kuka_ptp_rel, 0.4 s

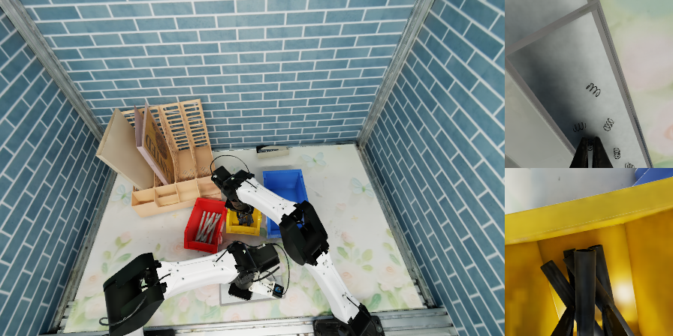R joints 40 138 121 -65 14 60, 407 -16 45, 25 -10 -96, -36 -93 0, 23. L joints -66 110 73 -52 0 44, 137 -10 27, 0 -1 -100, -93 36 -1, 3. Camera -61 -36 888, 62 -2 -79, -6 -100 -2

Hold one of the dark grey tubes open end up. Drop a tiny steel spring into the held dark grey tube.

R: PTP_REL {A1 -0.01, A2 1.04, A3 0.46, A4 -0.27, A5 0.68, A6 0.76}
R: GRIP(24.0)
L: GRIP(0.3)
